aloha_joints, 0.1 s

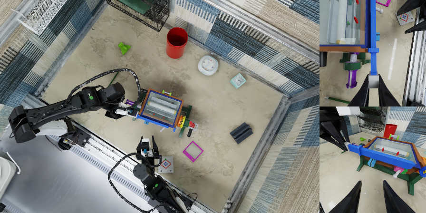R joints 76 59 13 20 39 14, 173 -57 128, 78 53 -34, 58 -82 4, 48. L joints -33 77 58 -48 20 41, 223 93 140, 10 -48 -87, -98 -21 0, 17. Camera 163 -126 1189, 16 9 -98, 53 -85 0
[-0.570, 1.346, 1.004, -0.836, 0.356, 0.718, 0.18, 1.324, 1.028, 0.229, 0.356, 0.676, 0.236, 0.53]

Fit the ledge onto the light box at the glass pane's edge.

[-0.602, 1.382, 1.033, -0.814, 0.351, 0.694, 0.00, 1.324, 1.028, 0.229, 0.356, 0.676, 0.236, 0.53]
